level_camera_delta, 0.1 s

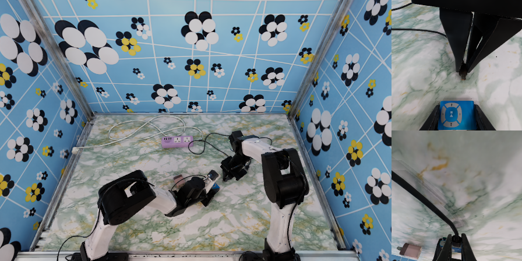R 128 867 450, -32 94 -10, 64 13 -76, 10. L 70 879 416, 66 52 55, 64 1 -77, 40. Camera 893, -1 77 64, 100 1 0

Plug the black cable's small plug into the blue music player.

R496502496501500502490 L500500500500500500460
